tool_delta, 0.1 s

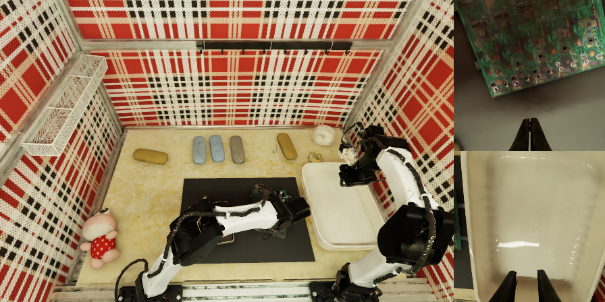R 430 720 452, -2 99 16, 99 0 12, 19. L 160 843 342, 2 96 29, 94 8 -33, 3. Camera 895, 1 77 64, 100 -1 0

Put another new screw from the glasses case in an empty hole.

R500500500500500500501 L534509481499536489497
